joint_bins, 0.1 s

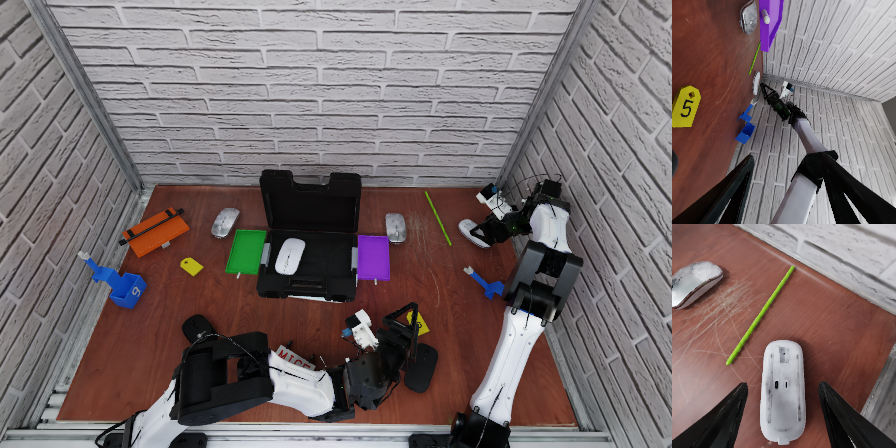R joints -27 147 132 -54 -38 -60, 553 -471 56, 51 42 -75, 63 -78 -1, 72. L joints -79 126 68 60 -43 -101, 222 -213 157, 82 -58 -1, 13 17 98, 72. Camera -119 -43 881, 63 -1 -77, 0 -100 2

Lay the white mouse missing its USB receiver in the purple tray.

130 129 125 136 129 133 198 128 128 128 128 128 128 203
